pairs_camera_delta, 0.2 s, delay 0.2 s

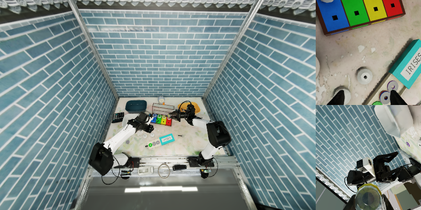R 108 95 816, -100 4 4, 5 95 31, 31. L -68 207 814, 41 33 85, 84 23 -50, 57. Camera 891, 1 -63 -77

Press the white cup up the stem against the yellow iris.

R: position x=+0 y=+0 z=+0 rotation rx=+0.0 ry=+0.0 rz=-0.1 grip=-11 | L: position x=-42 y=+46 z=+17 rotation rx=-9.8 ry=-10.8 rz=+9.5 grip=+1
